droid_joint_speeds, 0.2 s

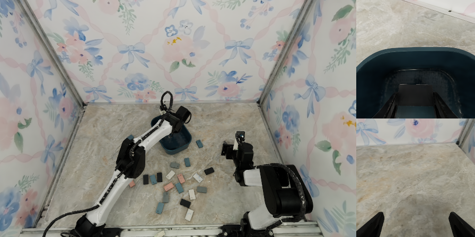R joints 1 90 22 44 5 2, 386 -317 82, 90 -8 -43, -8 -100 1, 90. L joints -37 156 143 -55 -39 -54, 536 33 49, 61 32 -73, 44 -90 -3, 44. Camera -113 -22 907, 63 -2 -78, -2 -100 0

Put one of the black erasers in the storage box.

[0.00, 0.00, 0.00, 0.00, 0.00, 0.00, 0.00, 0.00, -0.01, -0.19, 0.21, 0.01, 0.00, 0.65]
